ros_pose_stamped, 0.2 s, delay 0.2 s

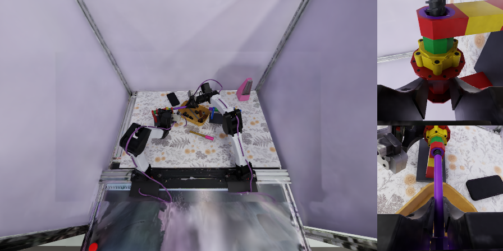R 478 45 135, -12 94 -31, 96 19 20, 15. L 440 238 125, 95 18 -27, -26 -6 -96, 34. Camera -174 11 958, 51 2 -86, 1 -100 -2
right_pose: {position: {x: 0.4781, y: 0.0451, z: 0.1353}, orientation: {x: -0.465, y: -0.662, z: -0.433, w: 0.397}}
right_gripper: {position: 0.0147}
left_pose: {position: {x: 0.4403, y: 0.2381, z: 0.1246}, orientation: {x: -0.616, y: 0.507, z: -0.388, w: 0.462}}
left_gripper: {position: 0.0337}

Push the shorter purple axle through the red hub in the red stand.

right_pose: {position: {x: 0.4700, y: 0.0516, z: 0.1312}, orientation: {x: -0.455, y: -0.667, z: -0.442, w: 0.392}}
right_gripper: {position: 0.0000}
left_pose: {position: {x: 0.4403, y: 0.2380, z: 0.1246}, orientation: {x: -0.616, y: 0.506, z: -0.389, w: 0.462}}
left_gripper: {position: 0.0000}
